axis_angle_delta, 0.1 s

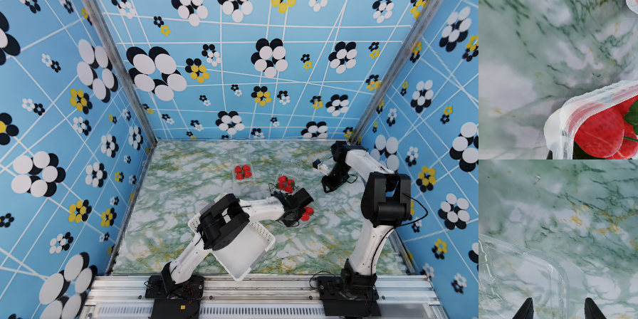R 380 -330 70, -1 -1 -100, 57 -82 0, 40. L 270 -165 26, 28 -39 -88, 51 -71 48, 7. Camera -117 71 885, 63 1 -77, 0 -100 -1

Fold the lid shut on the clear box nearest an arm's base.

right position: -0.9 1.9 1.3; rotation: 0.71 -0.70 0.01 0.9; gripper: 4.0
left gripper: 0.1
